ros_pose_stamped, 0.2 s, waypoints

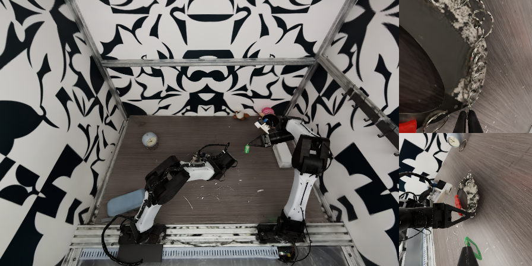R 396 -225 151, -1 92 -40, 56 -32 -76, 1. L 325 -67 34, 55 -24 -80, 58 -58 57, 1. Camera -116 62 885, 62 -1 -78, -1 -100 1
right_pose: {position: {x: 0.3965, y: -0.2250, z: 0.1515}, orientation: {x: -0.798, y: -0.248, z: -0.160, w: 0.525}}
right_gripper: {position: 0.0006}
left_pose: {position: {x: 0.3248, y: -0.0674, z: 0.0336}, orientation: {x: 0.863, y: 0.394, z: 0.210, w: 0.236}}
left_gripper: {position: 0.0015}

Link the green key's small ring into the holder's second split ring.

right_pose: {position: {x: 0.3965, y: -0.2250, z: 0.1514}, orientation: {x: -0.798, y: -0.249, z: -0.160, w: 0.525}}
right_gripper: {position: 0.0000}
left_pose: {position: {x: 0.3289, y: -0.0573, z: 0.0954}, orientation: {x: 0.894, y: 0.304, z: 0.236, w: 0.231}}
left_gripper: {position: 0.0000}
